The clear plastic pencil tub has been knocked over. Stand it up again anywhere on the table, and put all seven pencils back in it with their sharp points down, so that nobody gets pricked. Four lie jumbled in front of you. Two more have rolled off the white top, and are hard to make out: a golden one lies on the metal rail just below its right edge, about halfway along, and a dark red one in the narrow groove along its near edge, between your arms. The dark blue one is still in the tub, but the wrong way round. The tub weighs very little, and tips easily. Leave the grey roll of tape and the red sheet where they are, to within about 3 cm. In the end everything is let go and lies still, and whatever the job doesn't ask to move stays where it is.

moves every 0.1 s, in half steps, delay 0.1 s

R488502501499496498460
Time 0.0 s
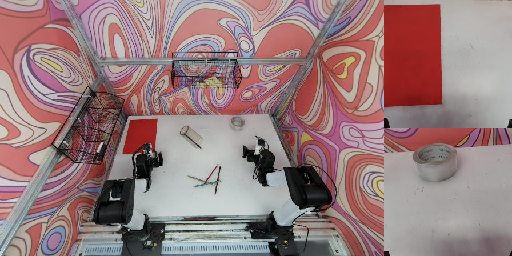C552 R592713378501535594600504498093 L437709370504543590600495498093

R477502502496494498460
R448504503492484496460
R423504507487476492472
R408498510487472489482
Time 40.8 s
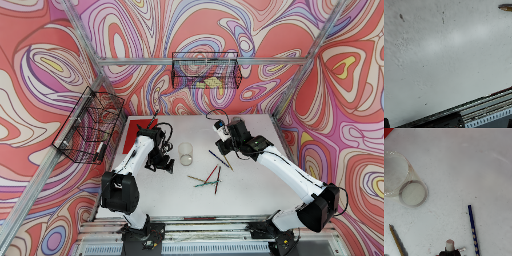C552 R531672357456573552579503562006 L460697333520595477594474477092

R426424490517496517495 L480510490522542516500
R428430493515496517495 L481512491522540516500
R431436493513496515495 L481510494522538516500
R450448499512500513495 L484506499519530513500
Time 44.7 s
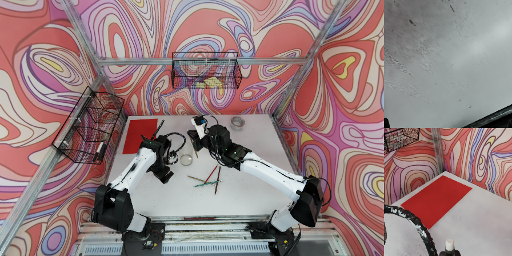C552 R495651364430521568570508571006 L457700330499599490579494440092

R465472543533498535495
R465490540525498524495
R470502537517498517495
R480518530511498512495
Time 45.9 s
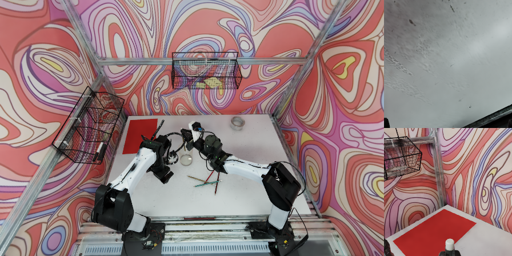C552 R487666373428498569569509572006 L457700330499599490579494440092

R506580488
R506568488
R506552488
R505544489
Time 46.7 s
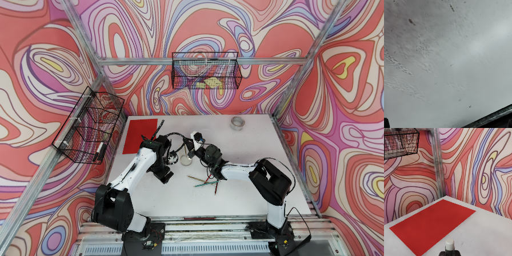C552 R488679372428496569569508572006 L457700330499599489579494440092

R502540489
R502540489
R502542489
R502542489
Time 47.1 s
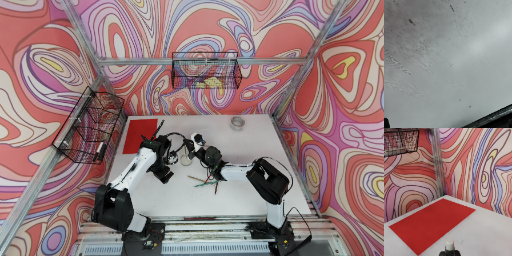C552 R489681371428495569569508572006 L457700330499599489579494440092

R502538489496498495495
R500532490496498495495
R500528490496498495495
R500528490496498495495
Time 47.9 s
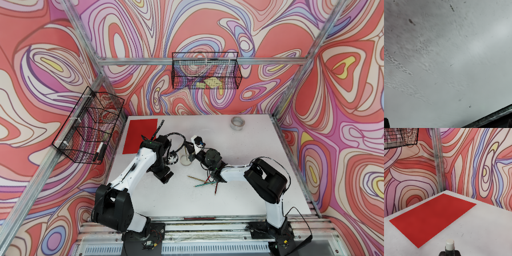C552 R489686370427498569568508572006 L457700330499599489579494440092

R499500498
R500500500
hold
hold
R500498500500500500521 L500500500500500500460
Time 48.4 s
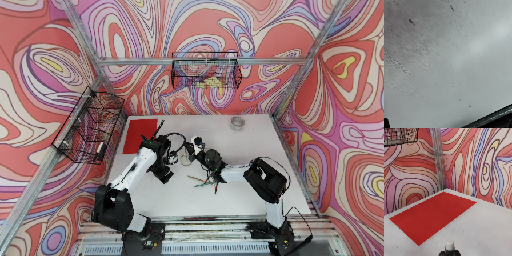C552 R489686370427498569568508572006 L457700330499599489579494440092

R500498500500500500521 L500500500500500500460
R500498500500500500516 L500500500500500500460
L500500500500500500474
L500500500500500500483
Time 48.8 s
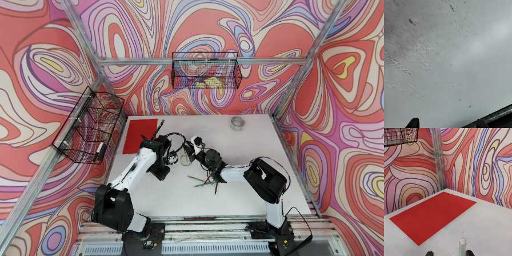C552 R489686370427498569568508572025 L457700330499599489579494440031

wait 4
R502492499
R502484499
R508468494
R513448491
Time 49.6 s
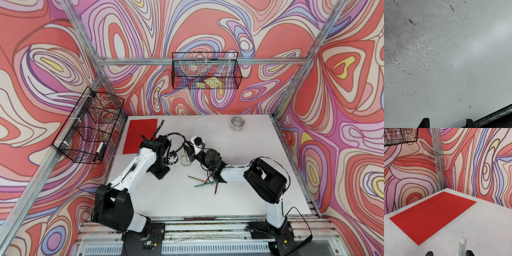C552 R489687370427499569569508572025 L457700330499599489579494440027

R530428473
R545418460
R538444465
R544462465497502500500 L502500496502500499500
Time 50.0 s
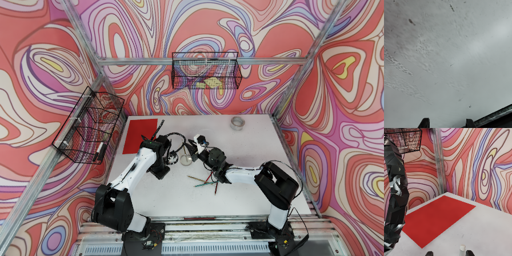C552 R494675365428496569568509572025 L457700330499599489579494440027

R553482461494502495500 L504498492503502498500
R553494461490502493500 L507498492
R564488466486504491500 L516492488509504496500
R571492475482506489500 L524488482512508493500
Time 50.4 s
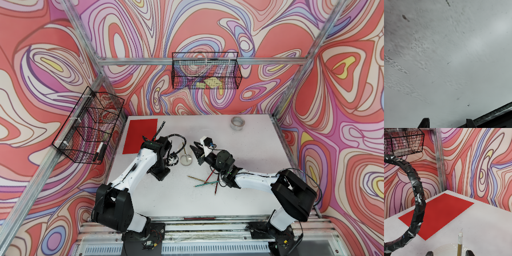C552 R501673359428500569569509572025 L457702328498599487578493438027

R582516487469508481500 L538486477516510491500
R587536501460510475500 L548486477519512489500
R587552511452510471500 L559492486519512489500
R584564506446510467500 L567496493517512490500
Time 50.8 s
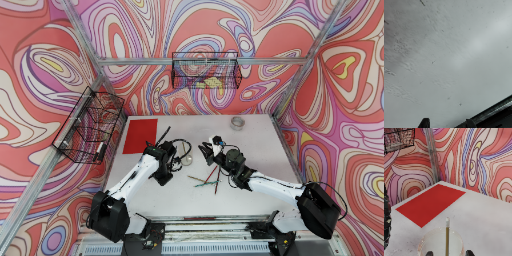C552 R515673357432516572573512567025 L464701322499600492572495430027

R580560504446508467500 L575500505515512489500
R580548501449508470500 L579502509513510491500
R582542497450508469500 L582508517510510493500
R582542494450508469500 L588508525508512494500
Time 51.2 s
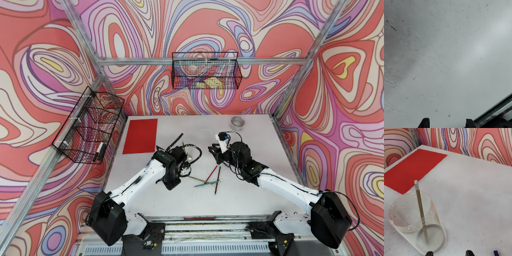C552 R528680358441543569580515559025 L475703319499600494564496423027

R583542492450508469500 L594504533510512493500
R586542489450506469500 L598500540510514490500
R585546488450506469500 L598502540509514491500
R585552488448506469500 L599504537507516492500
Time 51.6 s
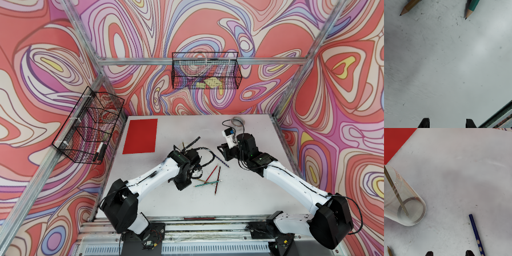C552 R541684359453564561585516550025 L488706322497600493555496417027

R583556484448504469500 L599504534504516495500
R584552483448504469500 L598504533504518495500
R585546480448504469500 L597504531502518496500
R585542480449504470500 L592504524500520497500
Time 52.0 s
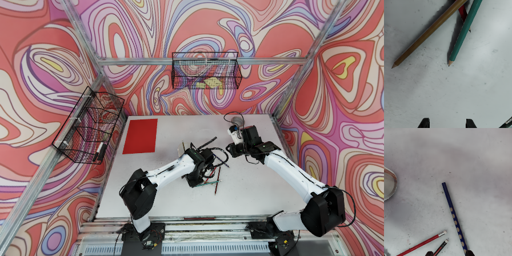C552 R554690360467582546590513541025 L503709326496600493547496412027

R586540479447506472500 L590504521498522497500
R590542477447506472500 L586504516496524498500
R591542476448506469500 L584504513496524501500
R592540473448506469500 L583506512496526501500
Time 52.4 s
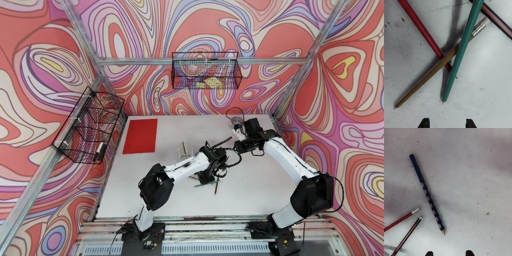C552 R566695360480594527593510534025 L517712329494600493537496407027

R586534472450506469500 L577506508496524501500
R579528472454506471500 L564504506497522500500
R569522469460504475500 L551502505497518500500
R550512471470502482500 L531498502497512500500
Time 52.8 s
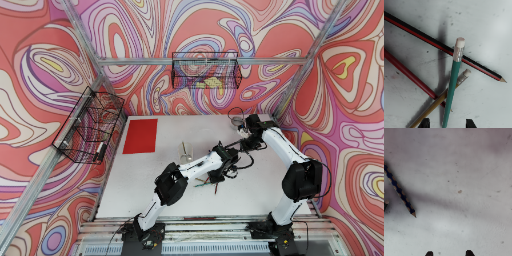C552 R576699360493599509596504529025 L529714330492599493526495404027

R545508470474502484500 L530498503497510500500
R540504473476502488500 L527498503497510500500
R539506479476504488500 L530500503499510498500
R537508480477504489500 L526500501499510498500
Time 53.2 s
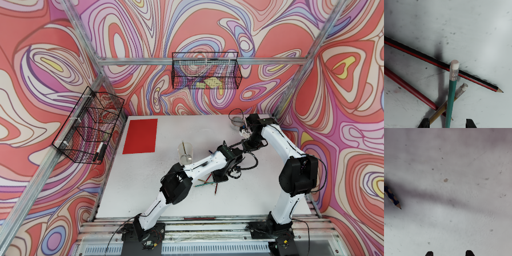C552 R580700360498600502596502528025 L533714331491599493523495403027

R536506478477502489500 L523500501499508498500
R528502477481502491500 L520498503500506497500
R527500480481502491500 L521498505500506497500
R529502479481502491500 L522500504500506497500
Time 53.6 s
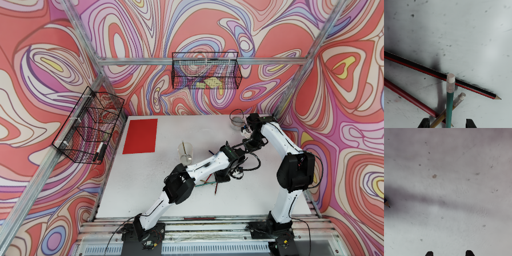C552 R583701360501600497596500527025 L535715331491599492520494402027

R529504479481502491500 L524500505500508497500
R526502478485502493500 L517500503500506497500
R521500477486502495500 L511498502
R517496480488500497500 L508496501
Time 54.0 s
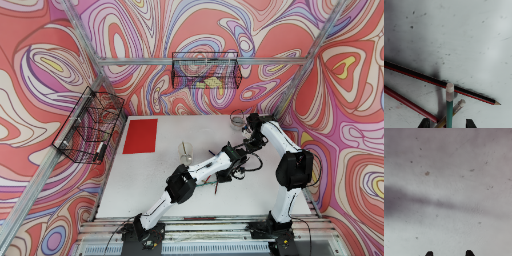C552 R585701360503600494597498526025 L537715331491599493518494402027

R515496479488500497500 L508496501
R515496479488500497500 L510496503
R515498479488500497500 L510496503
R513498483490500497500 L508496504
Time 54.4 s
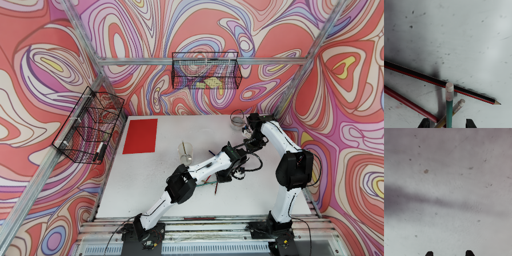C552 R586701359504600492597498526025 L537715331491599493518495402027

R508500487493500498500 L506498501
R504500492
hold
hold
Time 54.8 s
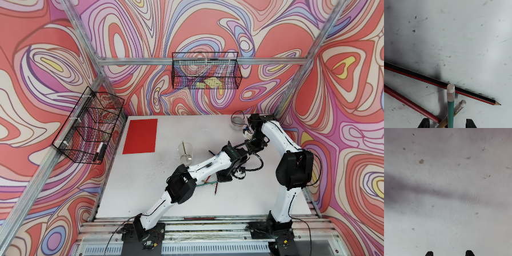C552 R587701357505599489597498526025 L538715332492599493517495402027

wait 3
L503504500
L506506501
L508514501500498500500
L510520500
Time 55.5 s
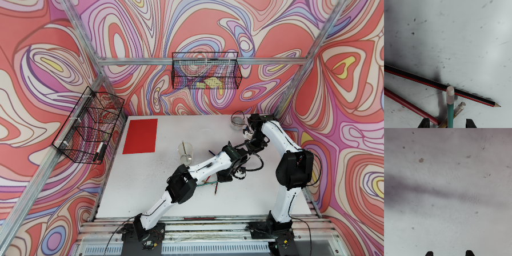C552 R587701357505599489597498526025 L538716332492599493517494402027

L509526499
L511528502500496500500
L510524503
L508526504
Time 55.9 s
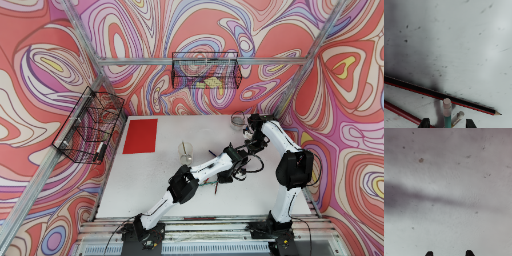C552 R587701357505599489597498526025 L539719331490599492516493402027

L506522505502494496500
L505522504502494496500
L501524502
L502520503503494498500
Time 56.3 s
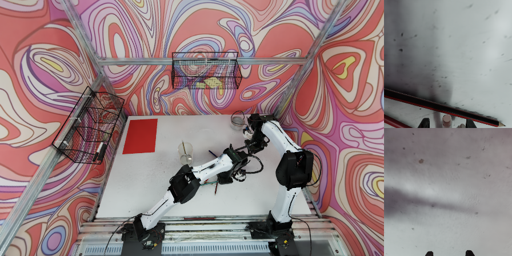C552 R587701357505599490597498526025 L539722331490599492516493402027

L505514504503494498500
L502510503503496498500
L502508503
L501508502
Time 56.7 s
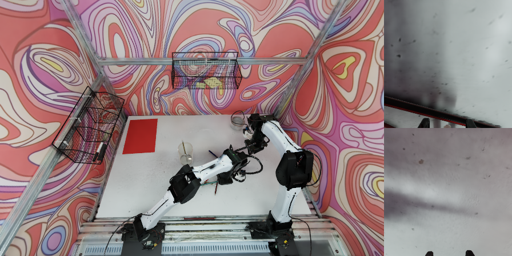C552 R587701357505599490597498526025 L540723331491599492517494402027

L500506503
L498506501
L498504501
hold
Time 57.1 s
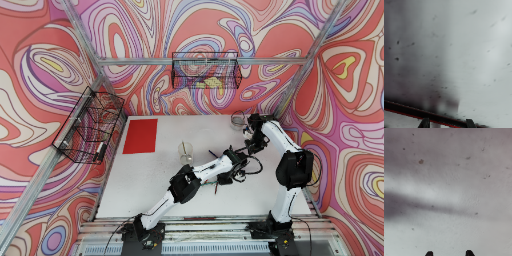C552 R587701357505599490597498526025 L539725331491599492517493402027

L502496503
L500494503
L498494501
L498494501
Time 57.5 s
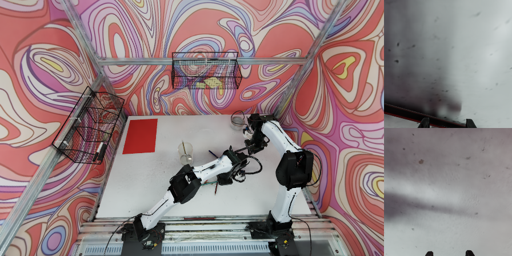C552 R587701357505599490597498526025 L540725331491599492518494402027

L501492502
L501492502
L501492502
L501494502500500497474
L501494502500500497474
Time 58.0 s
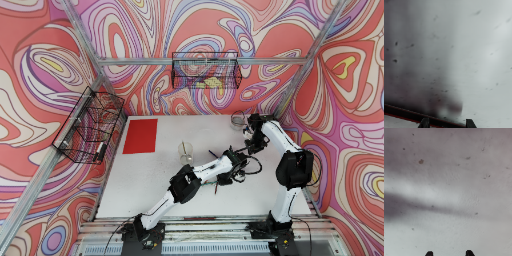C552 R587701357505599490597498526025 L540725331491599492518494402010

L501494502499500498491
L501494502
L501494502
L501494502
L500488500
L502482499
R498500497 L497466500502500499496
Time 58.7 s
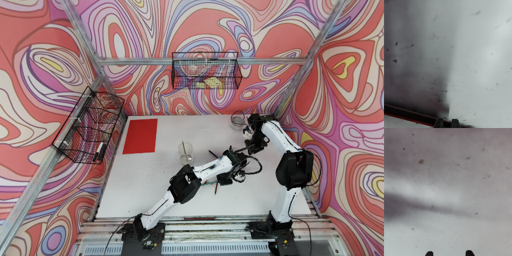C552 R587701357505599490597498526025 L539725331491599492518494402006

R495500494501498502500 L494452502502498496496
R482504479502490503500 L475434506503494490496
R469502468504484505500 L458422511504490485496
R472492476506486505500 L460442509503490488496
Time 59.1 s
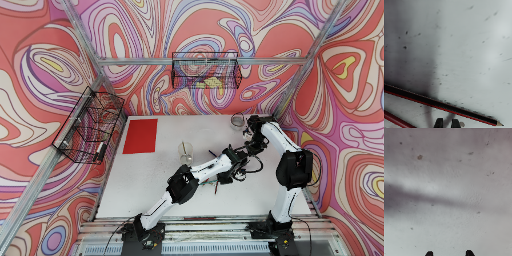C552 R587704353505599485596499527025 L537716331495600494519495402006

R457484475512478506500 L457454519504486482496
R445488466513474508500 L454468521505484479496
R439494450511470509500 L444472518504482478496
R432496448510468510500 L449458525507480472496
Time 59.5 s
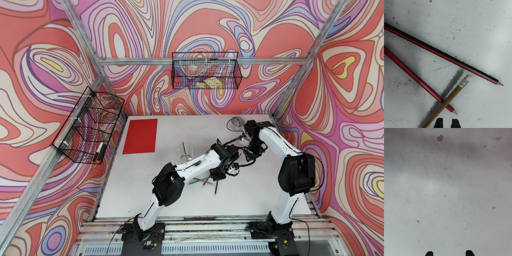C552 R581705346506599487593499538026 L527708333502600496526495404006

R429496453511466512500 L455450530511480467496
R426500453511466512500 L457450529511480467496
R442496468510474510500 L476470522507486475496
R442496468510476510500 L478474521505488476496
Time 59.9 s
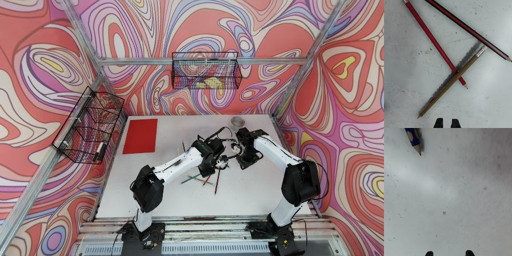C552 R572707337505599489585501552026 L516698336517599503536496407006

R437496464509476509500 L477478519505486476496
R428500449507470510500 L463472520504484475496
R439496460506476508500 L473472520505486479496
R440496462507478510500 L478466521506486478496
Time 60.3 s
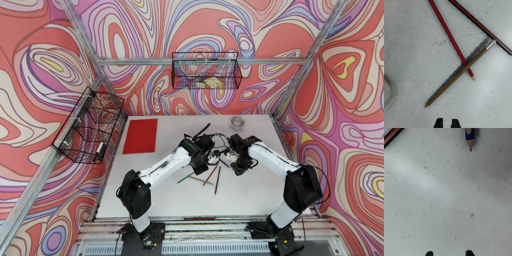C552 R564709331506599491576502564026 L510692339526596507543495410006

R435498461507478510500 L479472518505488476496
R426502450506474508500 L469472518505486476496
R436498460506480508500 L477476519505488479496
R437498462506482508500 L481472519506488478496
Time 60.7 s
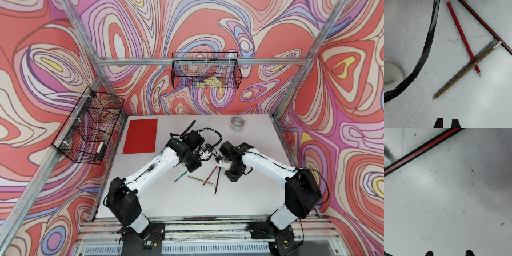C552 R555711324506600493566502575026 L503686341534593513549495413006

R436498460505482506500 L483472517506488478496
R425500451505478506500 L474470519505486476496
R439500460505482506500 L484474519506488481496
R440504462502482506500 L487474519507490480496
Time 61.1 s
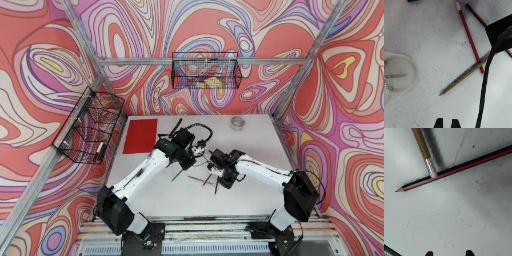C552 R546711318505600495556501583026 L498680342540589519554493416006

R436508460501482504500 L487474519506488478496
R426512453500478503500 L478472521506486478496
R435508461500482503500 L485474521506488481496
R429504467501482504500 L488472521507490480496
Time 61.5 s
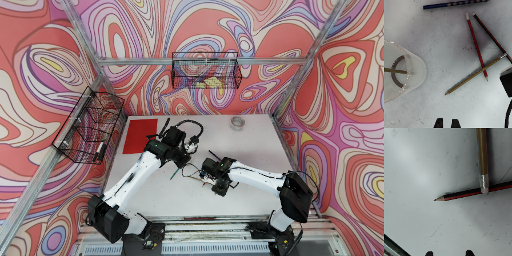C552 R538714311508600495546501589026 L493675344546585525560492420006

R424500467502482506500 L488472521507490480496
R412502458504476505500 L480468524508488477496
R427502461504480505500 L488474521507490480496
R431502463502480503500 L489472523510490480496
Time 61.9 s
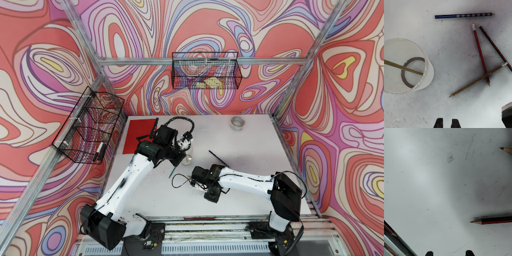C552 R528716305508600497534500594026 L488669345550580532564490424006

R430502465502480503500 L490470524509490479496
R418504458501476502500 L484464529511488477496
R436504460500480500500 L490470527510492480496
R439504458502480499500 L492468526510492480496
